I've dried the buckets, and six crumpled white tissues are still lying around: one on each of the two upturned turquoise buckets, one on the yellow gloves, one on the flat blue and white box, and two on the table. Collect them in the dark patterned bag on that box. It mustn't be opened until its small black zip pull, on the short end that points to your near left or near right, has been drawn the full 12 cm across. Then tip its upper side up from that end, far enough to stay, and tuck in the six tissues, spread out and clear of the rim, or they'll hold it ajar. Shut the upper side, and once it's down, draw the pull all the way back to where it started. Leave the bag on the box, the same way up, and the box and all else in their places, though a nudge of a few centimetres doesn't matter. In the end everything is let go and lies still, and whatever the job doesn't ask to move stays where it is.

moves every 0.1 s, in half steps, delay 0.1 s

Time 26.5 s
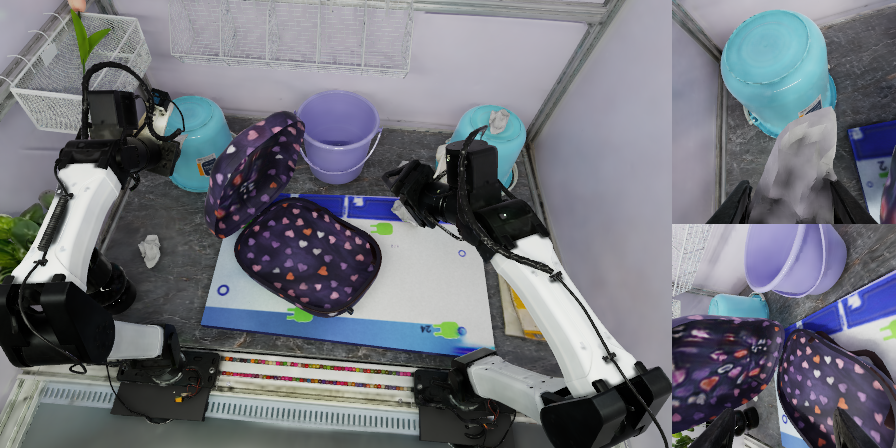C559 R531649359450557565562576481062 L415657386498570572595523480049

R551546489494494478500 L494518406493500511500
R553548489494494478500 L496522406493500509500
R553548487492494479500 L500524408493502509500
R551546487492494481500 L504528407493506507500
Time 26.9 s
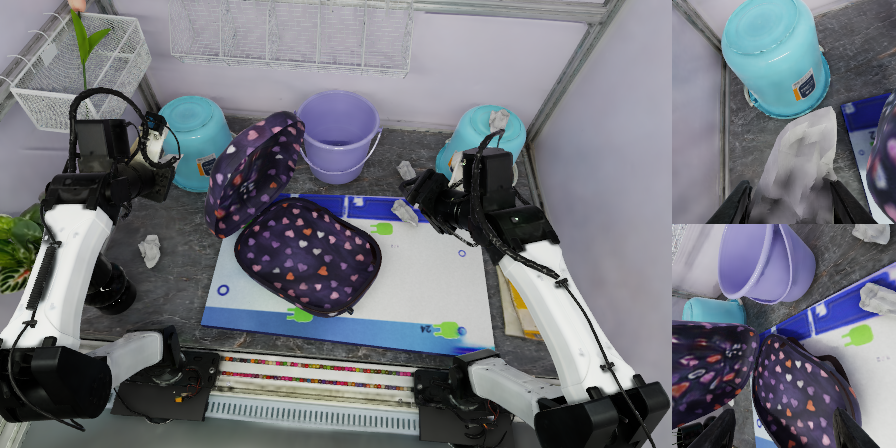C559 R540655358457562565569569479062 L415656372497568573594526479049

R551546487492492481500 L510532409495508507500
R551548487492492481500 L516534410494510505500
R551546487492492481500 L526538413494516503500
R549546488492492481500 L535540417496520502500
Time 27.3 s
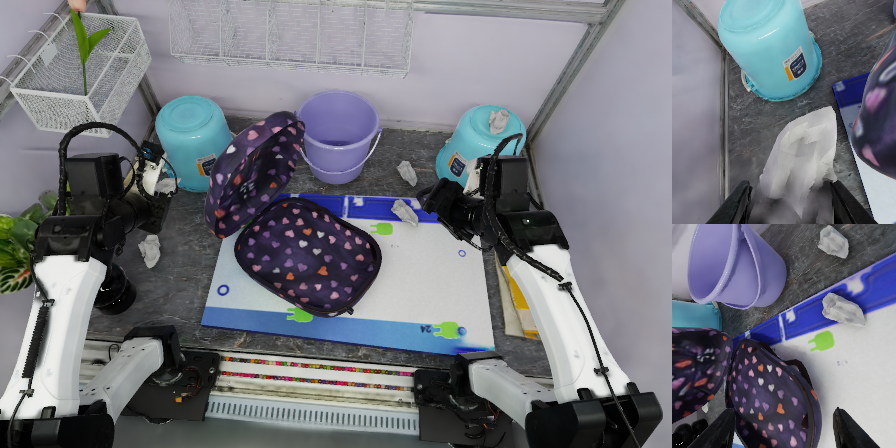C559 R550660357464568564575562477062 L417658358498566575593529477049

R549544488490492481500 L545546422496526498500
R549544488490492483500 L550550425496530498500
R549544488490492483500 L556552433495534494500
R549548486490492483500 L563556438495538494500
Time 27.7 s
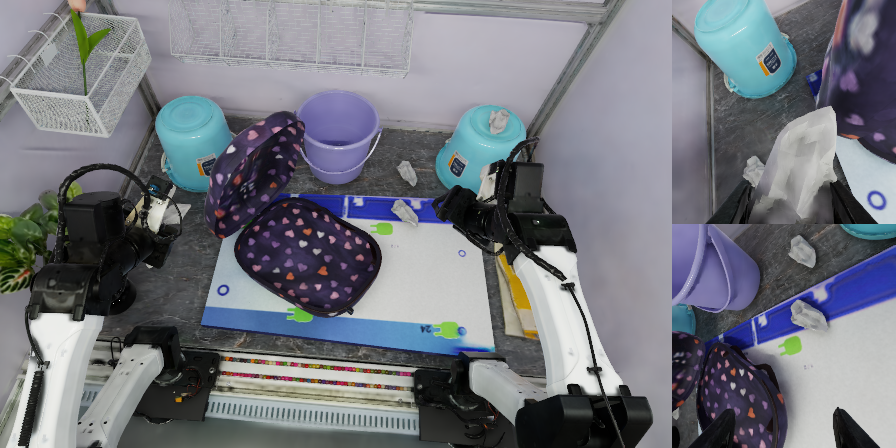C559 R559664356471572563581554475062 L423662345508562578589530467049

R549548488490492483500 L570556450495542492500
R549548488488492483500 L575554459493544493500
R549546490489492485500 L580552475489542493500
R549548490489492485500 L583546487489540493500
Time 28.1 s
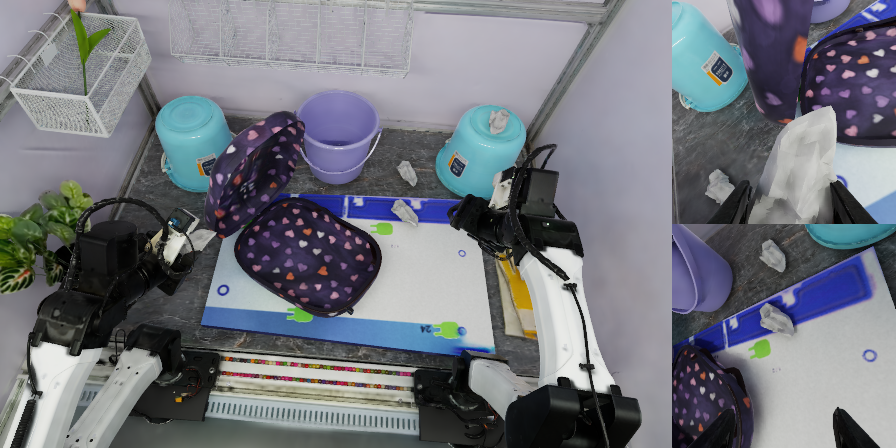C559 R569669355479576562585545474062 L435669337528562573580528446049

R551552489487492485500 L584538501489532493500
R551552489487492485500 L581532513490524495500
R551550489487492485500 L582530519488518497500
R551550489487492485500 L580528523490514499500
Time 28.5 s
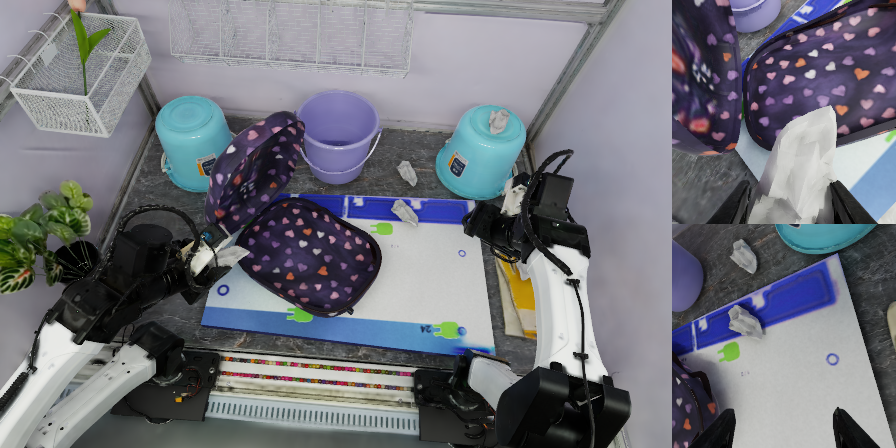C559 R578674354485579559589537473062 L450676334546566560564522427049

R553548489489492485500 L581524525492510499500
R555548491489492485500 L583522525494508499500
R557546491489492485500 L584522525496504498500
R558544495488492483500 L584520525498502498500
